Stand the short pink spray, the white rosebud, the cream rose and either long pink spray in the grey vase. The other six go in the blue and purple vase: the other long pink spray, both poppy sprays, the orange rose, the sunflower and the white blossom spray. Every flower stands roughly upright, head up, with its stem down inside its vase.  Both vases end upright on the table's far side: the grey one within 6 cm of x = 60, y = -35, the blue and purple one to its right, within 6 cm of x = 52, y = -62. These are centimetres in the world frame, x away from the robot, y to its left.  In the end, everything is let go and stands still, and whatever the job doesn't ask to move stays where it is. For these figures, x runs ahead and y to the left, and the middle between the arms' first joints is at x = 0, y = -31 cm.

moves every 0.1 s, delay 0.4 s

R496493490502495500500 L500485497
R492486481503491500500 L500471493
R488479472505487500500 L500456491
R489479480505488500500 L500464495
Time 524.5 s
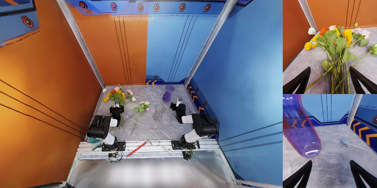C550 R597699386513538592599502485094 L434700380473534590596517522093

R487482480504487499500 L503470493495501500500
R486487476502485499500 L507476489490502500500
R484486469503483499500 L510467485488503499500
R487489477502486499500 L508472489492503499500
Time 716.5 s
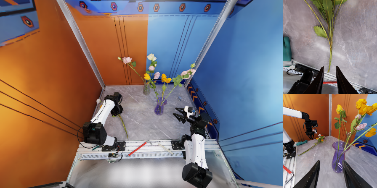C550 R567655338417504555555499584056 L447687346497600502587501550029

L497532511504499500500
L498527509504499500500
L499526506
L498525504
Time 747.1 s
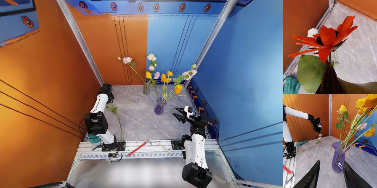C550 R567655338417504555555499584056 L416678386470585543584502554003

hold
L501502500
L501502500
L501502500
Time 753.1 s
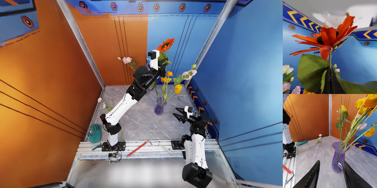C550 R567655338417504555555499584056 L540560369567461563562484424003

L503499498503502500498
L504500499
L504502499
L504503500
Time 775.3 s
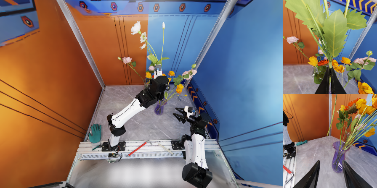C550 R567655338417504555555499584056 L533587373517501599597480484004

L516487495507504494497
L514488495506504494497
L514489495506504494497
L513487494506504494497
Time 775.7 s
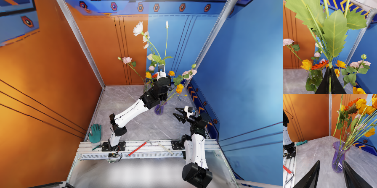C550 R567655338417504555555499584056 L539586373518492598595477481004

L512487494506504495497
L510488494505504496497
L508488494505504496497
L505487494504504496497
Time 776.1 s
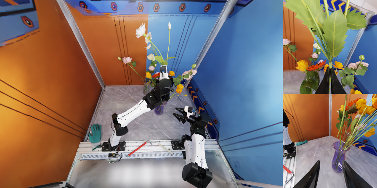C550 R567655338417504555555499584056 L542586374518489598595476480004

L504487493504504496497
L505489493503504497497
L505490493503504497497
L504491494503504497497
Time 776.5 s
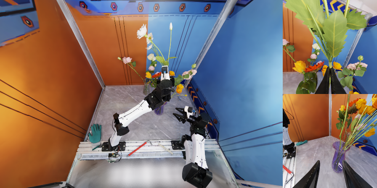C550 R567655338417504555555499584056 L544586374518487597595476479004

L503493496502503498497
L501495498
L500497499
L499498499
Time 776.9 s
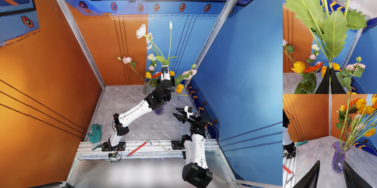C550 R567655338417504555555499584056 L545585373519485597594474477004

L499498499
L499498500
L498498500
L498498500
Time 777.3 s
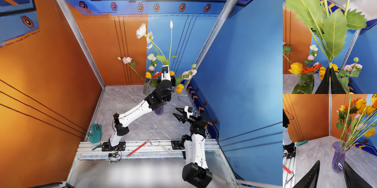C550 R567655338417504555555499584056 L546583372521483596593473475004

L499500500
hold
hold
hold
hold
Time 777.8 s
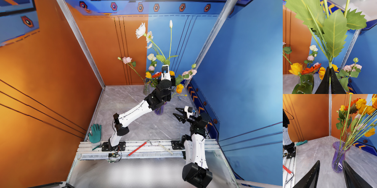C550 R567655338417504555555499584056 L545583372521483596593473475004

L499514499
L498527498
L497537497
L492531494502500496497
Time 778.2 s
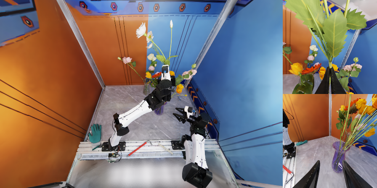C550 R567655338417504555555499584056 L545583372521483596593474475004

L487522492503500493497
L484517491504500491497
L484516492505499490497
L485520493504499490497
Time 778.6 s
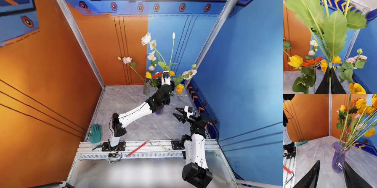C550 R567655338417504555555499584056 L548597373523488597595480475004

L488512494504499491497
L488515495503499492497
L487516495503499492497
L487514496503499493497
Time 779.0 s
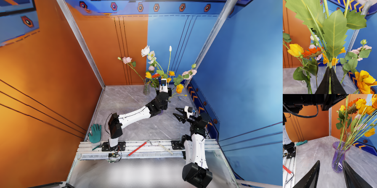C550 R567655338417504555555499584056 L546610372523488597595479475004

L488519496503499493497
L489521496503499492497
L490517496502499493497
L491520497502499494497
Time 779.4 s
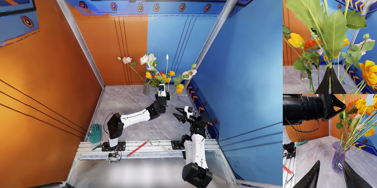C550 R567655338417504555555499584056 L546621371523487596594478475004

L493521498502499494497
L494527499501500495497
L496522499501500496497
L497521500501500497497
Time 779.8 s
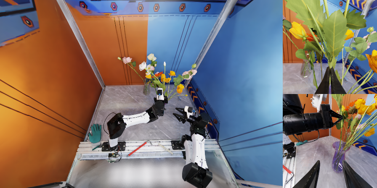C550 R567655338417504555555499584056 L544629371522485596594477475004

L498520499501500497497
L498522499
L499522499
L499520500
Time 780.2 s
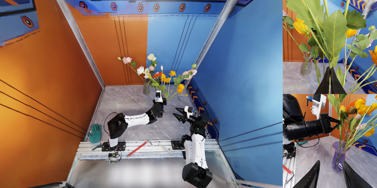C550 R567655338417504555555499584056 L543634370522484596593475475004

L499518500
L498517500
L498518499
L499517499
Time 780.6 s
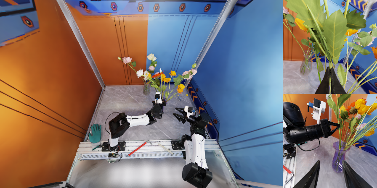C550 R567655338417504555555499584056 L542638370521483596593474475004

L499514499
L499512500
L499511500
L499511499
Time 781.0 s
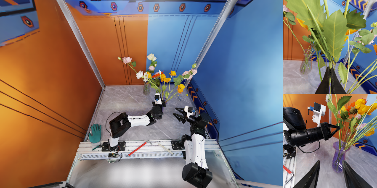C550 R567655338417504555555499584056 L542640370521482596593474475004

L499511499
L499509500
L500506500
hold
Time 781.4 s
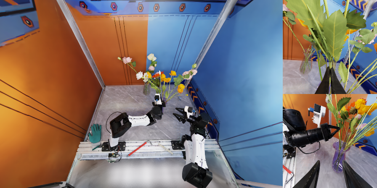C550 R567655338417504555555499584056 L542641370521482596593474475004

hold
hold
hold
hold
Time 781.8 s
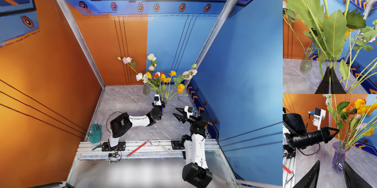C550 R567655338417504555555499584056 L542644370521482596593473475004

L495503500500500498497
L490506499500500496497
L486507499500500494497
L485503498501500492497
L488499499501500494497
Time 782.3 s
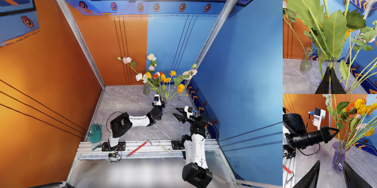C550 R567655338417504555555499584056 L542644370521482596593473474004

L491498500500500496497
L494498501499499499540
L496498501499499500540
L496497502499499500540
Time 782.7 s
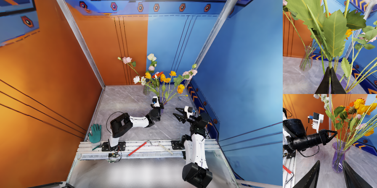C550 R567655338417504555555499584056 L539647369521481596591469474004

L496495501499499500538
L496494501500500499530
L496493501500500499512
L496492501
